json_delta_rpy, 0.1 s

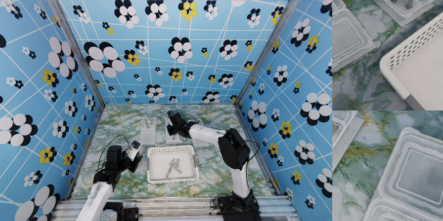R 459 -12 90, 62 23 -75, 34 -94 -1, 25. L 254 193 140, 57 -53 -63, -67 -74 2, 29. Camera -74 84 878, 66 -7 -75, -10 -99 1

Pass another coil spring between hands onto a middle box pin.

{"right": {"position": {"x": -6.1, "y": -5.9, "z": 8.1}, "rotation": {"roll": 0.2, "pitch": -1.4, "yaw": 1.0}, "grip": 0.28}, "left": {"position": {"x": -4.4, "y": -15.9, "z": -3.6}, "rotation": {"roll": 0.7, "pitch": 1.3, "yaw": 0.7}, "grip": 0.31}}
